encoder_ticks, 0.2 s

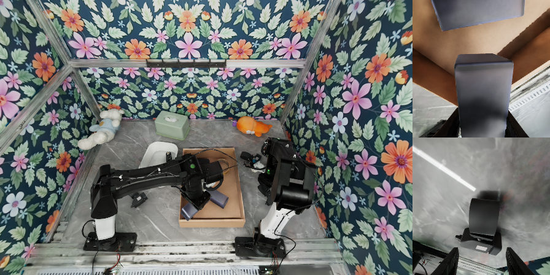R joints -10 99 66 -71 7 -49, 235 -370 63, -26 -8 -96, 61 -78 -11, 55. L joints -69 110 100 -79 5 -28, 119 -43 143, -8 -5 -100, -66 -75 9, 49. Camera -157 -83 882, 64 1 -77, 3 -100 1
1930,3179,2804,1244,2125,1495,55,1258,3300,3189,1147,2109,1735,49

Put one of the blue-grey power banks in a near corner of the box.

1930,3179,2804,1244,2125,1495,55,1241,3289,3166,1126,2030,1556,7
